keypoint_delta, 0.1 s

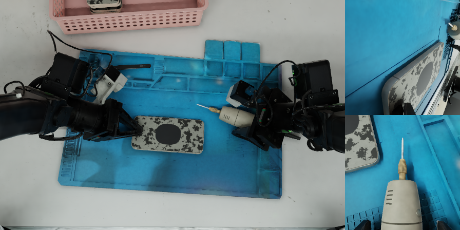R 147 837 277, -62 75 23, 37 1 93, 60. L -74 838 253, 80 60 -6, 59 -80 -5, 0. Camera 859, 0 95 32, 100 0 0

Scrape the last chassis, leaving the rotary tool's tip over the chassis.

R500501499502501499502502499 L499503501496506498495505498
